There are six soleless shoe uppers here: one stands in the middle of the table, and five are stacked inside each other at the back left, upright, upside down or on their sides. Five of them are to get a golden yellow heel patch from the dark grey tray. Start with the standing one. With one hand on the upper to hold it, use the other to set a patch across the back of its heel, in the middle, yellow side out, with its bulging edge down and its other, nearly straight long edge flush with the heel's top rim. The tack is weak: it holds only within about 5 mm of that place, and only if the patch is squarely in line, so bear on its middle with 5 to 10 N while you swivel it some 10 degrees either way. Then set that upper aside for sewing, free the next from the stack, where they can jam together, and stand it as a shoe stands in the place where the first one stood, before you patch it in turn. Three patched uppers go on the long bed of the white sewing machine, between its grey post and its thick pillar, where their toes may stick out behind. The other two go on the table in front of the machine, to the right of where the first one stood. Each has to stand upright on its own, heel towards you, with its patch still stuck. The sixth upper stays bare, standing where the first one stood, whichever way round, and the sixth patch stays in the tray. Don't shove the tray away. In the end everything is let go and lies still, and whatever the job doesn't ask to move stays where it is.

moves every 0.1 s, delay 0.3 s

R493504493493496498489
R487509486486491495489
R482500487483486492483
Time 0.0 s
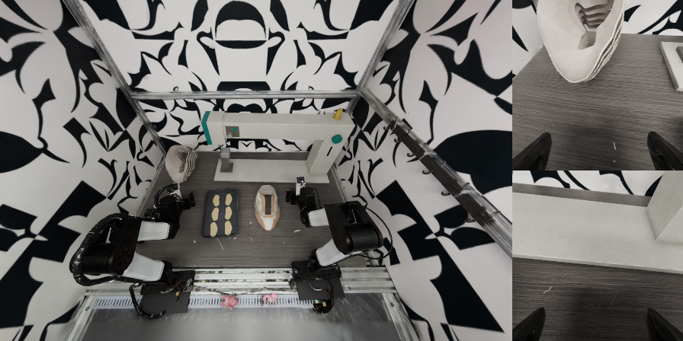C551 R558688368500550587600493504091 L405683360484540590599503516091

R477487493483482490488
R476481496483479488483
R476484493481477487488
R477490488479477486483
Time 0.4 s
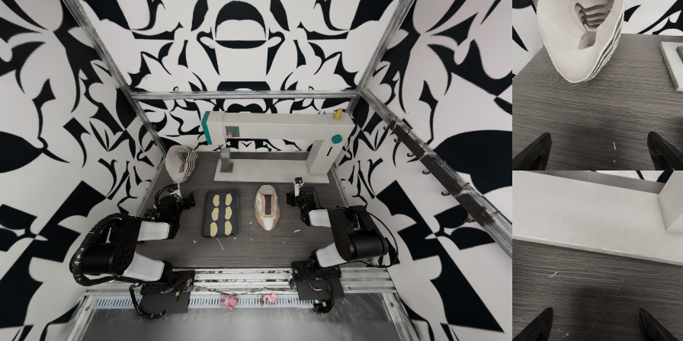C551 R555689365496559581599490512073 L405683360484540590599503516091

R477492485479476486488
R477490485480476487483
R477491485481476488488
R477495485481476489486
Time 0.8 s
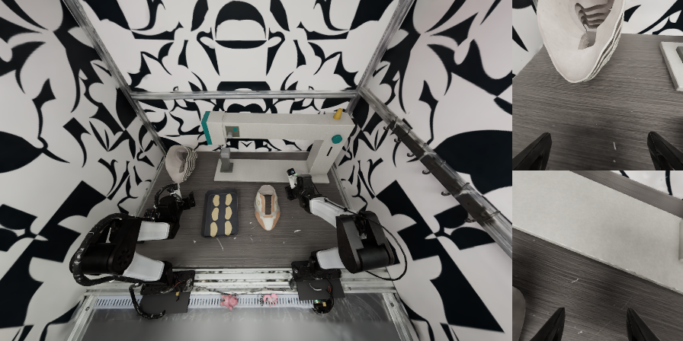C551 R548681368488570571593483533051 L405683360484540590599503516091

R477499484480476489492
R477500484481476490500
R477498485481476491500
R477499485482476492500
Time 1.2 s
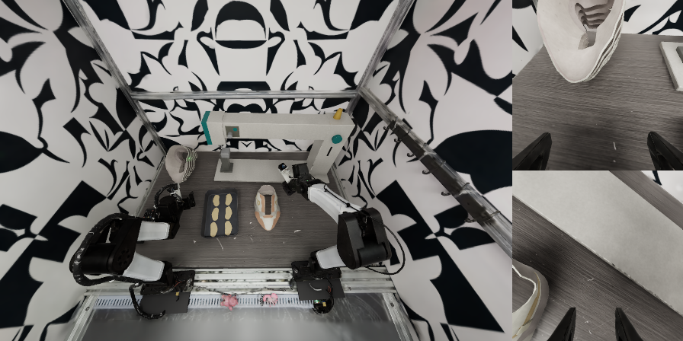C551 R542674368482580557581479554032 L405683360484540590599503516091

R477499484482475492500
R477501483482475493500
R478501482481475493500
R479502481481475494500
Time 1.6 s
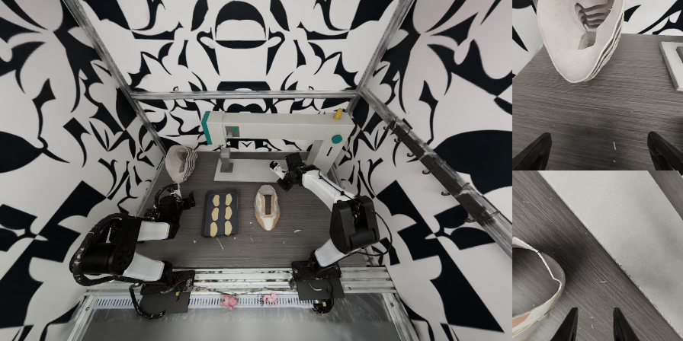C551 R535672368479589541566482573030 L405683360484540590599503516091

R480501480481475494500
R486502479484481495500
R489502482487485497500
R492501485490488498500
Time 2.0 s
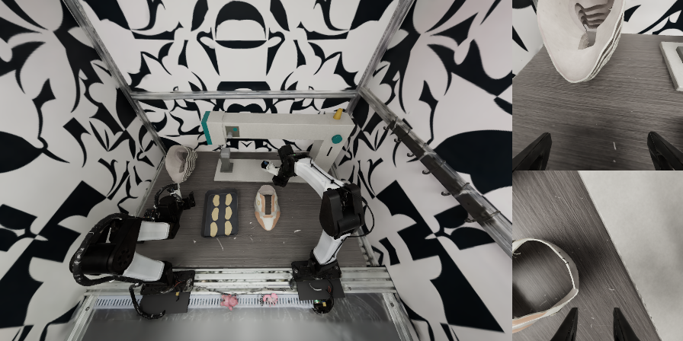C551 R528671369477594524547489588030 L405683360484540590599503516091

R491500490492490498500
R489500493493490499500
R489500494494491499500
R490501494494491499500
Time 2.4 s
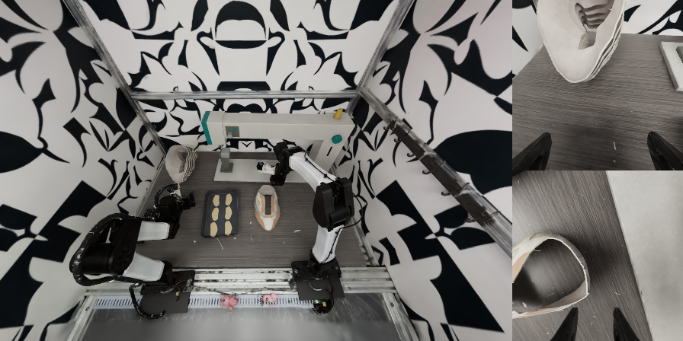C551 R524671368478597514534494594030 L405683360484540590599503516091

R491500493494492499500
R493501492494494499500
R495501490494495500500
R497502489494496500500
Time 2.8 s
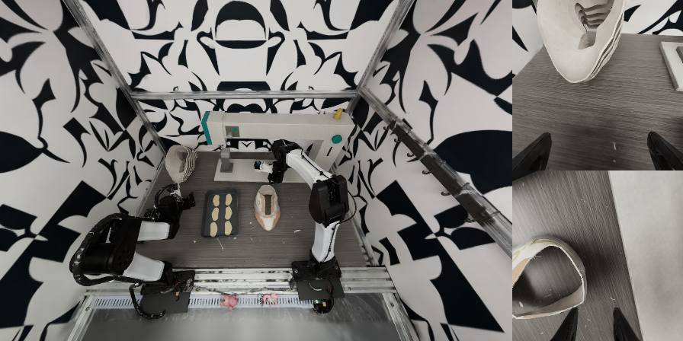C551 R522670370478597512528494596030 L405683360484540590599503516091

R497502490495497500500
R497502491495498500500
R496502491495498500500
R497501492496498500500
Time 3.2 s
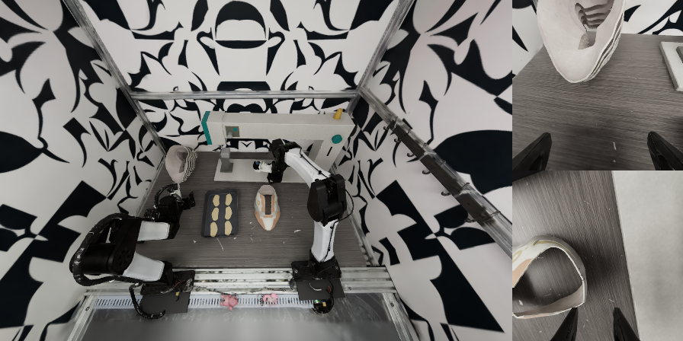C551 R521670370478597510525495597030 L405683360484540590599503516091

R497501494497499500500
R499500496
hold
hold
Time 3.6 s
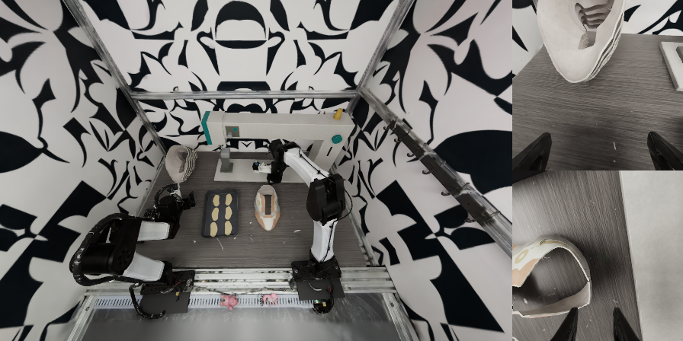C551 R520671368478597507524498597030 L405683360484540590599503516091

hold
hold
R496510504501500501500
R492520506502499501500
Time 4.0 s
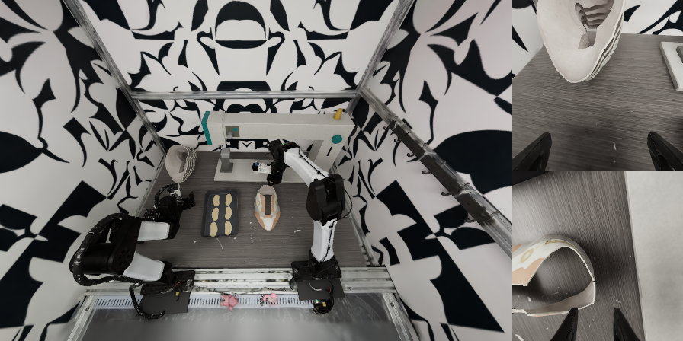C551 R520671367478597506523500597030 L405683360484540590599503516091

R491529505
R492535502
R495534500500500500500
R497531500
R499521500500501500500
R500513499
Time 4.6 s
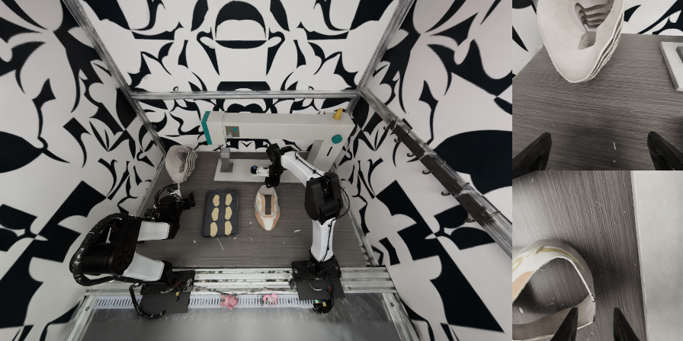C551 R518678367478597505521500598030 L405683360484540590599503516091

R500507500
R500506499
R501505498499502500494
R501505498499502500494
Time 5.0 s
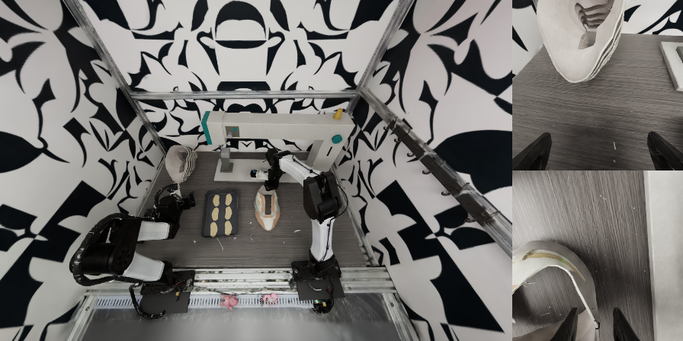C551 R518683367478598504521500598030 L405683360484540590599503516091

R501503498499501500488
R501501498499501500491
R501499499499501500480
R501499500500501500484
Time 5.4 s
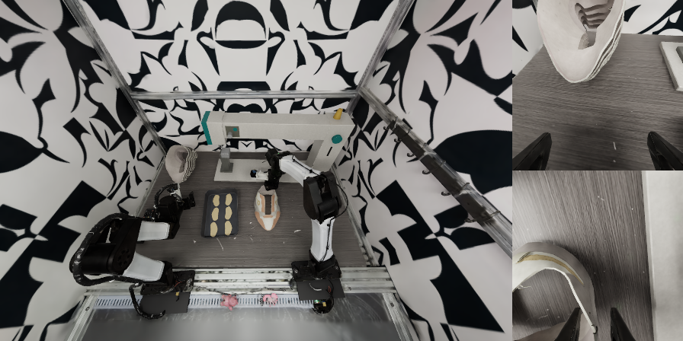C551 R518684367478597505521500598023 L405683360484540590599503516091

R501499500500501500495
hold
R501499499
R501499498
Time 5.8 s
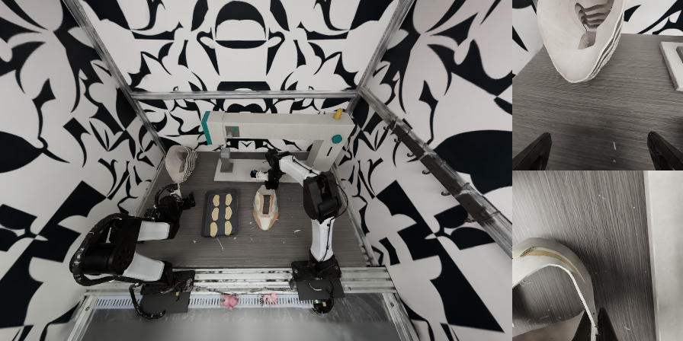C551 R518684367478597504522501598005 L405683360484540590599503516091

R503493499500502500496
R504487500500503500496
R511486500501511500496
R518485501502518500496
R525484499502524500496
R530484498503528500496
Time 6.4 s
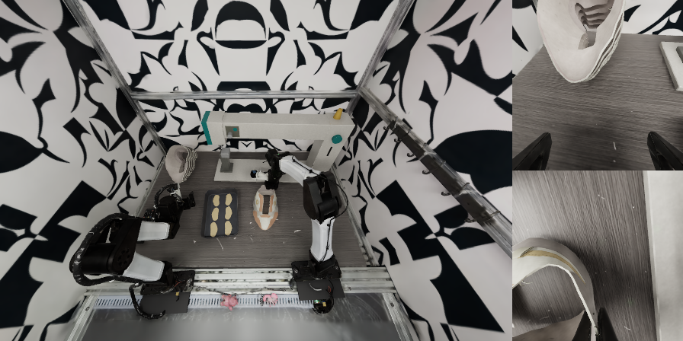C551 R518684367478597504523501597005 L405683360484540590599503516091

R531484500504530500496
R529485500505530500496
R527486499505530500496
R527487498505531500496
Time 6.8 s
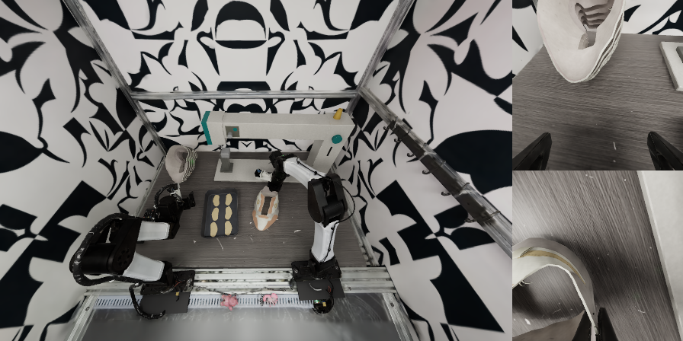C551 R524684363480598505543504590005 L405683360484540590599503516091

R527487496505531500496
R526487496506532499496
R524488494506532499496
R523488493506532499496
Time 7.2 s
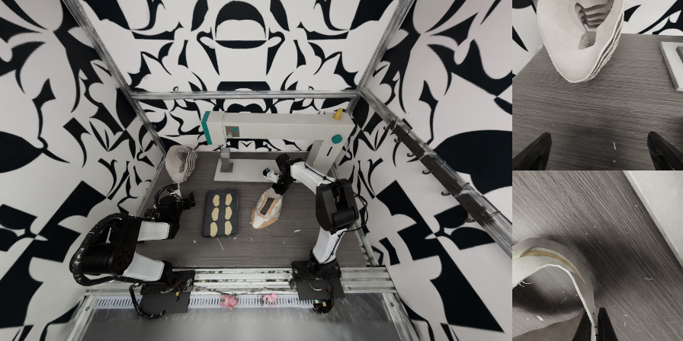C551 R531684359482598510566505575005 L405683360484540590599503516091

R523489491505532499496
R522489491505532499496
R521489490506532499496
R519490488506532499496
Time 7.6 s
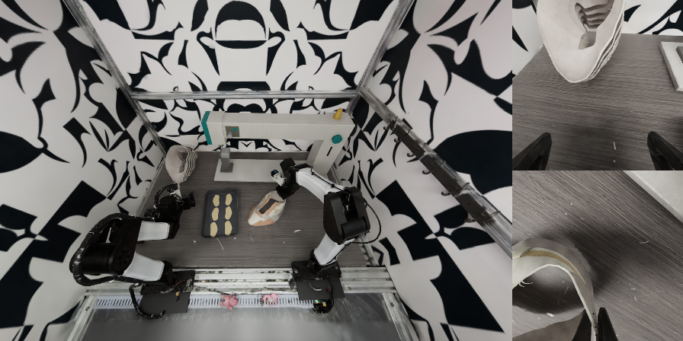C551 R537683354487598514585504553005 L405683360484540590599503516091

R517490487506532498496
R515490486505532498496
R513491485505532498496
R511492482504532498496
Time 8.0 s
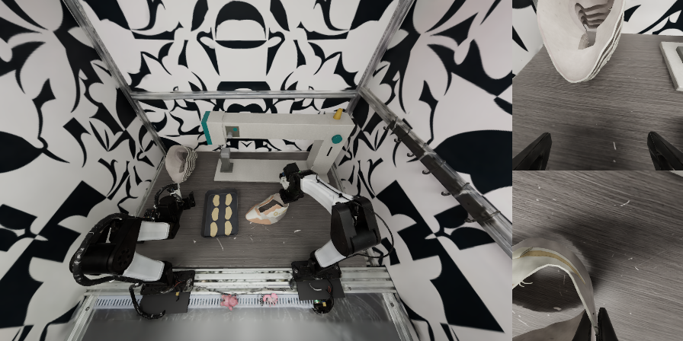C551 R541683347492598516597503526005 L405683360484540590599503516091

R509492480504532498496
R509492479504532497496
R507493479504532497496
R507493479503532497496
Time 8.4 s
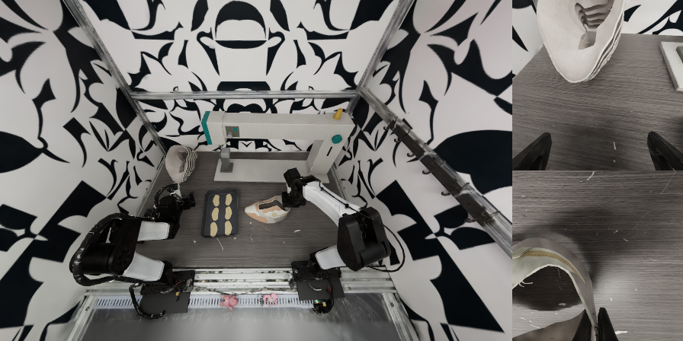C551 R543683340498598518600503497005 L405683360484540590599503516091

R505493479503533497496
R504493479504533497496
R502494481504532497496
R502494484504530497496
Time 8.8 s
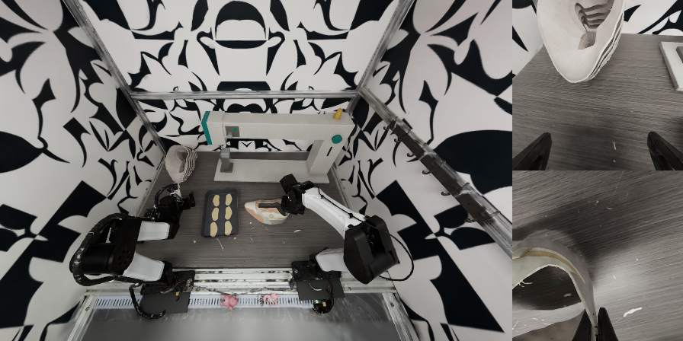C551 R542682333504598517595502470005 L405683360484540590599503516091

R504494490505525497496
R504497494505521498496
R504498498506517498496
R504499500506513498496
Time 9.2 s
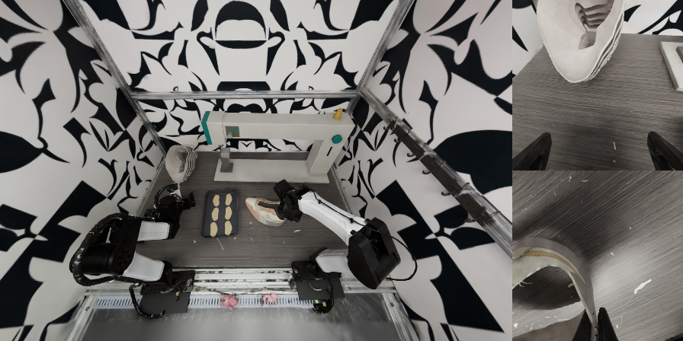C551 R539682326508599515584502446005 L405683360484540590599503516091

R505500502506509497496
R507501504505506497496
R507502505505504497496
R507501506505502497496
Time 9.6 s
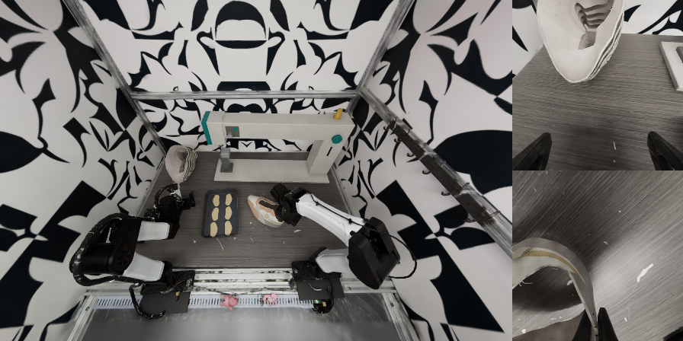C551 R538684323509599513575502434005 L405683360484540590599503516091

R507501506505502496496
R507501506505502496496
R507501506504502496496
R508501506504501496496
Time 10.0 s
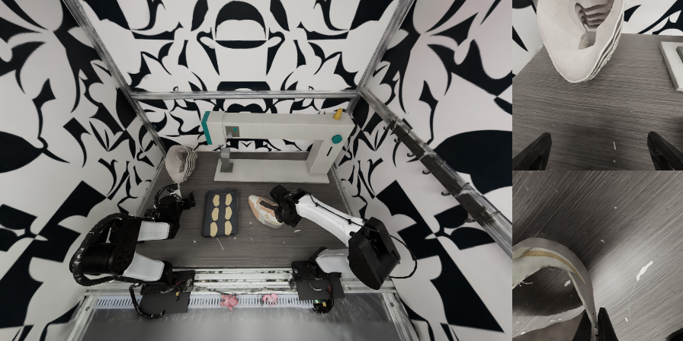C551 R538684323509599513573502432005 L405683360484540590599503516091

R508500506504501496496
R508500506504501496496
R508500506504501496496
R507500505504501496496
R506500505503501496496
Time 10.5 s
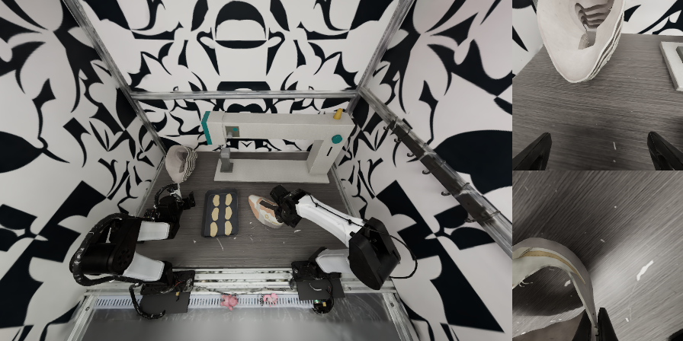C551 R538685323509599514573503431005 L405683360484540590599503516091

R506500505503501496496
R507500505503501496496
R507500505503501496496
R506500505503501496496
R506500505503501496496
R506500505503501496496
R506500505503501497496
R506500505503501497496
R506500505503501497496
R507500502501501496527 L499505498497500500500
R509500500500501496527 L498510495495499500500
R505487496498500498520 L503504483492499501500
R499473492495500502500 L508495472490498501500
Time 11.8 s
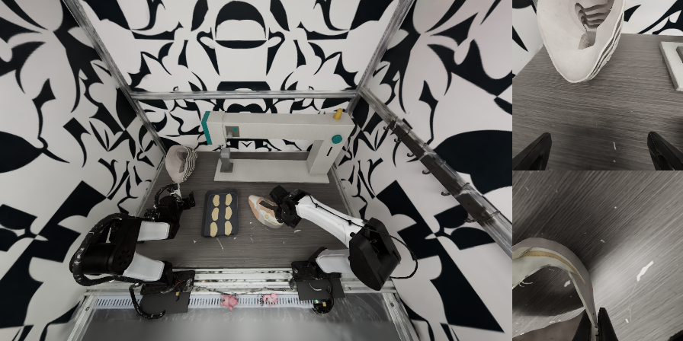C551 R539685323510598515573503432008 L405683360484540590599503516091

R491465494496497507500 L514491470487498501495
R485462498498494511500 L519494474484498501495
R483470498498488515500 L521509478478498500493
R482478498498481518500 L523513480475498500500
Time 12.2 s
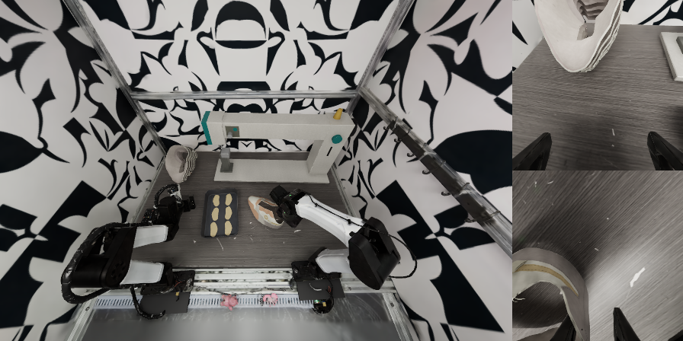C551 R541683324515598516572500431030 L407682355484545588599504515090

R481484498498476519500 L525510480474497499493
R478486500499472521500 L527506479474497499495
R477489499499470521500 L530504478473497498492
R477491499499468521500 L531506477471497498495
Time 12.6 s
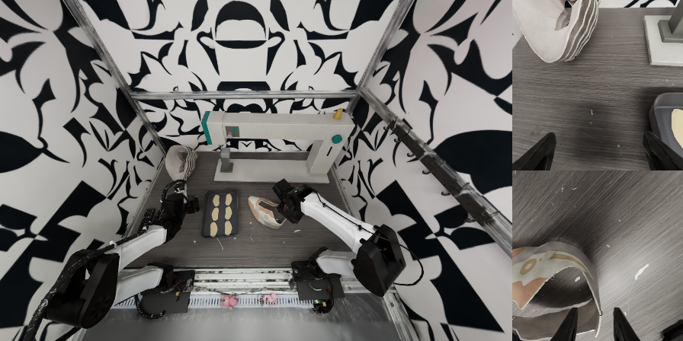C551 R539676325506598518577507436030 L417680351488559580599507510081

R476490498500467521500 L532509475469497498492
R475488499501467522500 L533509474469497499494
R477488498502474519500 L520508477477496499500
R478488498502474519500 L521507476477497499495
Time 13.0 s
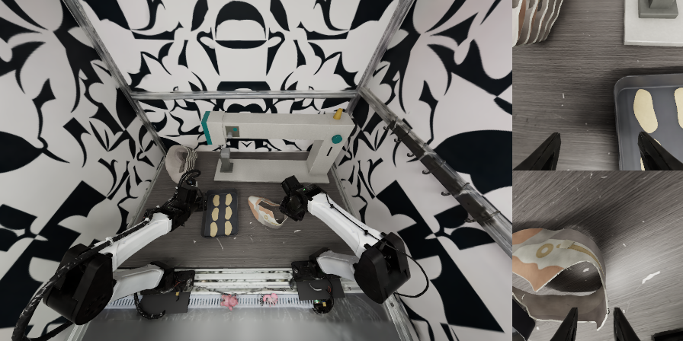C551 R537676327489598517587517453030 L430679348493576565600505505072

R478488498502473520500 L525505476475497498495
R478487499502471521500 L535502478472498497492
R477488500502470522500 L541500478471499496494
R476487500503469523500 L539502474470499497492
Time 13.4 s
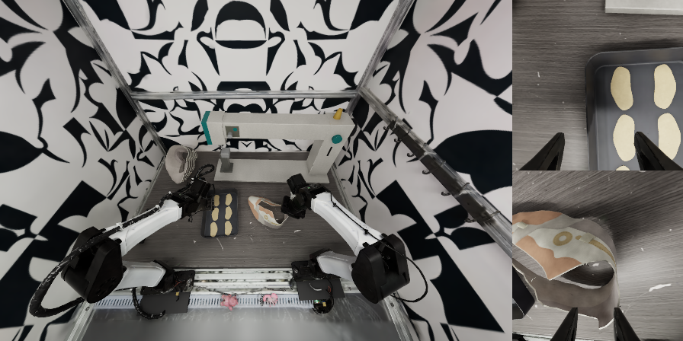C551 R536675327475596514592528472030 L439680344494588546600505504064

R476483502504469524500 L538503472469499498494
R475480503505469525500 L538505477472499498492
R476477504505470525500 L535507483476499498495
R478477502505476522500 L522506485483499499500
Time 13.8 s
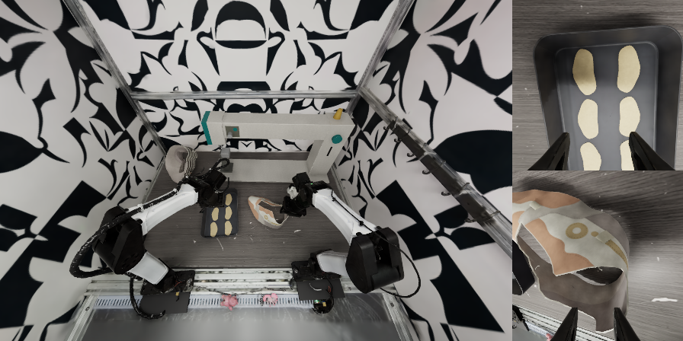C551 R534677328462592505592538492030 L454679343499597525600500502054

R479477500504479520500 L509514485487498501500
R480477498503482519500 L500519486491498502500
R482477500502484518500 L497522489493498503500
R484478500502486517500 L497525491494499504500
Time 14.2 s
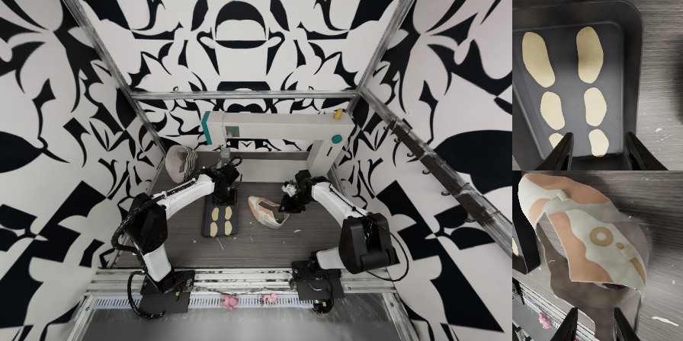C551 R532677330451587497586549513030 L466681342504600508600496500048

R484478499502488517500 L497523492495499504500
R484478498501491515500 L498517494496499503500
R484478500501487518500 L497511494497499502500
R483477502501482521500 L497507494497499502500
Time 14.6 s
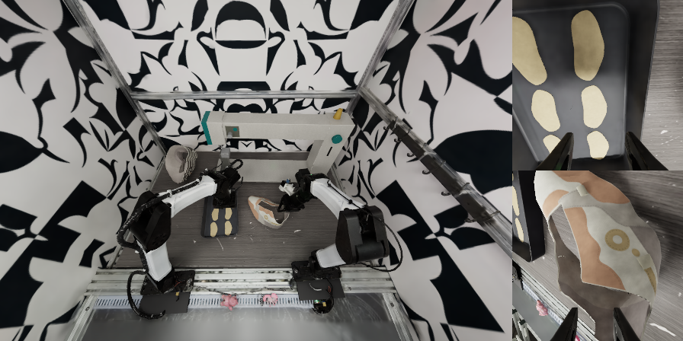C551 R531677330446584491581554524030 L467686340503600503600497501048

R483479505502481521500 L497506493497499503500
R483479504503482521500 L496506492497499503500
R483478503504483520500 L496505492497499503500
R484478504504486519500 L496505493497499503500
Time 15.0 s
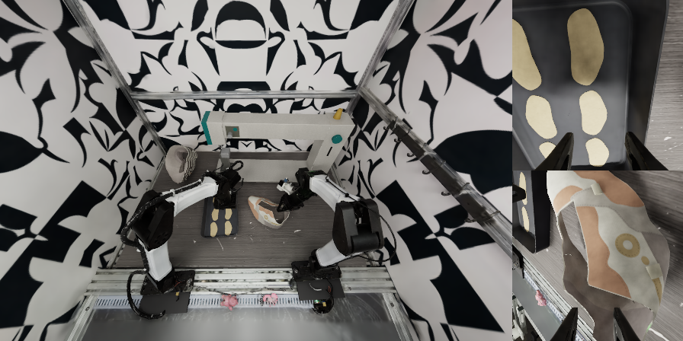C551 R530677331443581485574559533030 L467688341503600503600497501048

R485478503503490517500 L497504495497499502500
R487478501502494515500 L497503496498499502500
R487479500501497513500 L497501497
R487479501500499513500 L498500498
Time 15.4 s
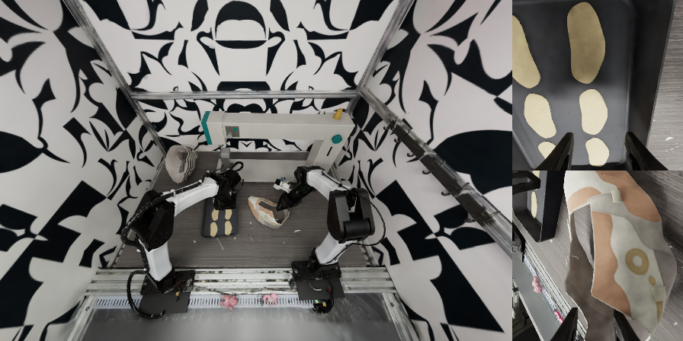C551 R529677333440577477563563545030 L467689340503600502600497502048

R487479501499500512500 L498499499
R487479501499500512500
R488481500499501511500
R490486499498501510500
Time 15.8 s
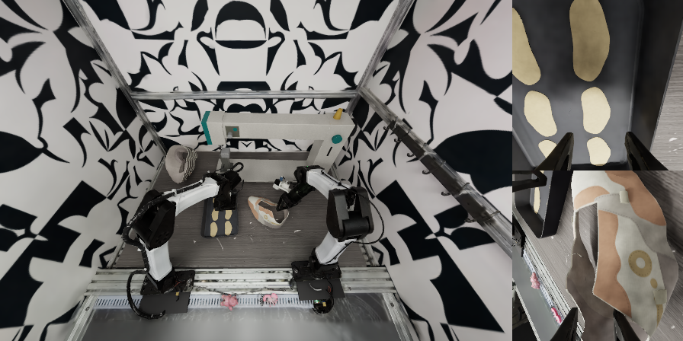C551 R529677333440576476560563549030 L466689339501600501600499503048

R492490498498501508500
R494493500499501506500
R496496501500501503500
R498498501
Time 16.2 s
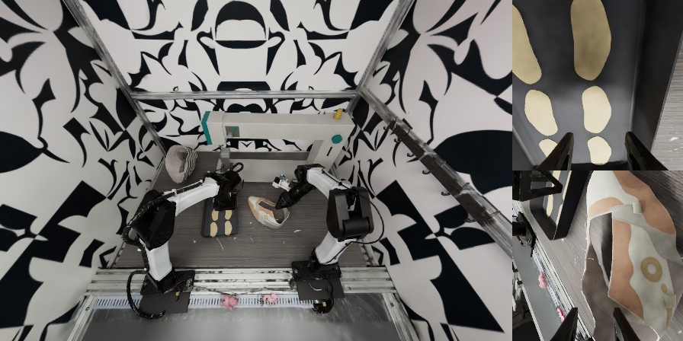C551 R527673333435572476556567549030 L466689339501600500600499503048

hold
hold
hold
R493507500502501500494 L501508502
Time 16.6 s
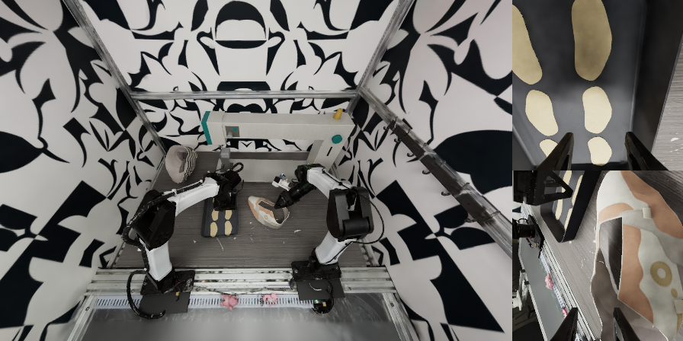C551 R526672333432569476553570548030 L466689339501600500600499503048

R485514499504501501494 L502517503502500498500
R481519495503501501495 L502521503
R480518491 L503520505502500498500
R485511495503501501500 L505513508
R489509497503502500500 L505512508
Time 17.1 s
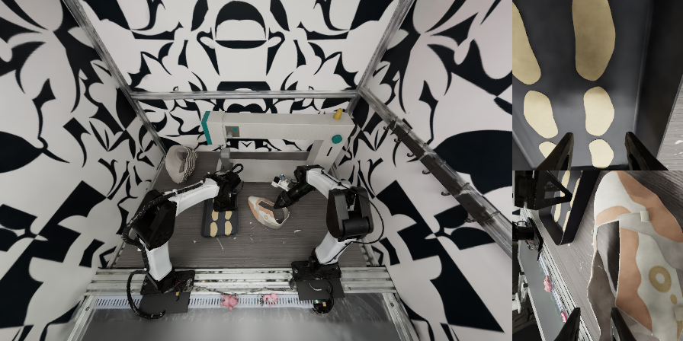C551 R524674332431569476553570548026 L465692338500600500600500503048

R490509496 L503512505
R491511494 L502512504
R493512493501500498500 L502512504500500500500
R495510494 L503510505
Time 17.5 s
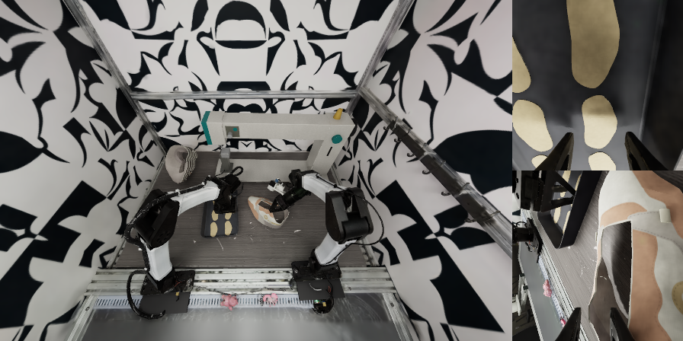C551 R519677331430567477553571547025 L465696338501600501600499503048

R498509494500500497500 L502510504
R500509492499499496500 L502509503
R502508493499499496500 L502508503
R502507494500499496500 L501508503
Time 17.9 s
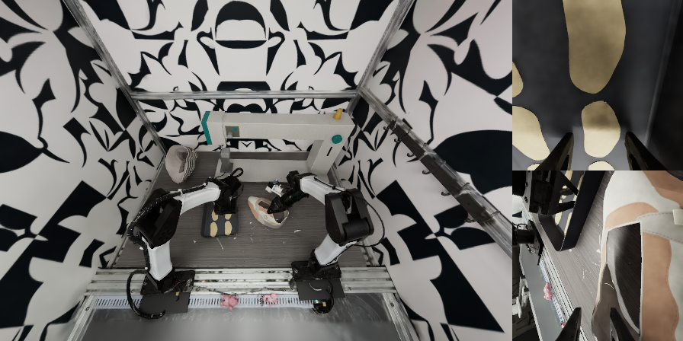C551 R517678329429567477552571547024 L465698338501600500600499503048

R502507494500499496495 L501508502500500500494
R502507494500500496495 L501508502500500500494
R503507494499499496493 L500508502500500500485
R503506494500499496495 L501508502500500500488
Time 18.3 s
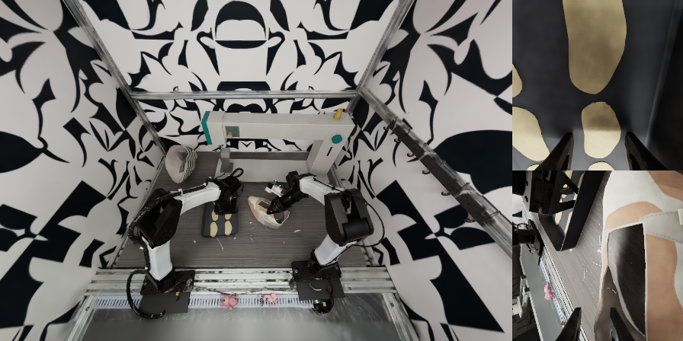C551 R517679329429567477552572546023 L465698338500600500600500503047

R502503496501499497482 L501508502500500500489
R502501497501500498484 L501508502499500499493
L501508501499500499494
L501508501499500500494
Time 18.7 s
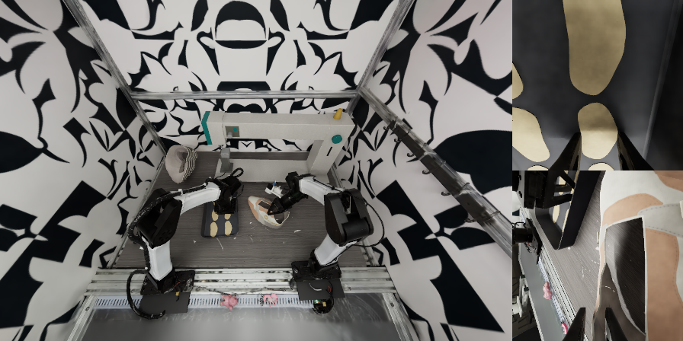C551 R517680328431568476553571546011 L465698338500600501600500503032

L501508500499501500504
L501507500
L501507500
L501507500
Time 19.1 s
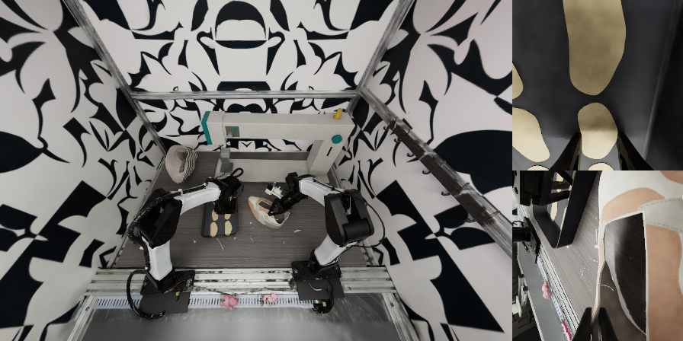C551 R517680327431568476554571546005 L465698338500600501600500503032

L501507500
L500507500
L500507500
L500507500
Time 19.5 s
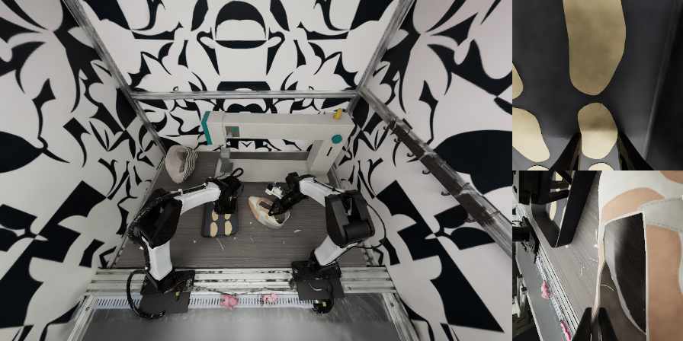C551 R517680327432569476555570546005 L465698338500600501600500503032

L501507500
L501507500
L501507500
L500507500
L500507500
R497497505500503502496 L497495497499501502500
R495494510501506502496 L493483494498501504500
R493492512503512503496 L492469497502504506500
R491491512504518503496 L492454499506508508500
R491492509504517503496 L496451504509509506500
R489492511503520503496 L501445505514513504500
R489493512502524502496 L503443506517517504500
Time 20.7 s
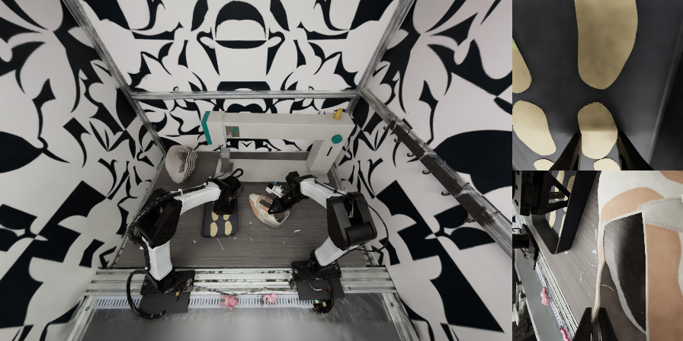C551 R517679329430570483558569544005 L463697337496600499600504501032

R490495512501528502496 L507452501519520504500
R491494515501531502496 L510460499520522504500
R491495519501532502496 L509470495519522505500
R492496521501533502496 L508476493519522505500
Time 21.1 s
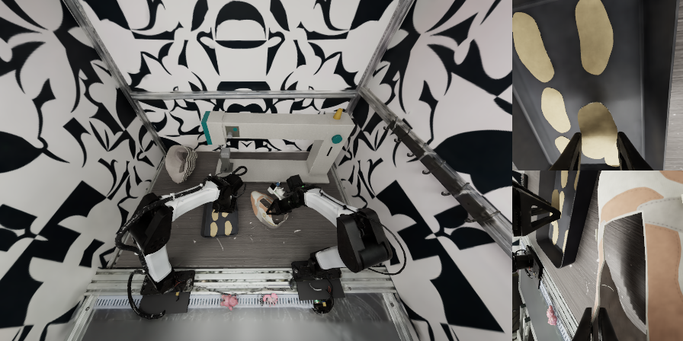C551 R515677328428569497564569534005 L464687337492599510599509489032

R492496523501534502496 L508477494519522505500
R494494524502535502496 L510475496520522504500
R495493525502535502496 L512472498521522503500
R496492526503536503496 L512472498521522502500
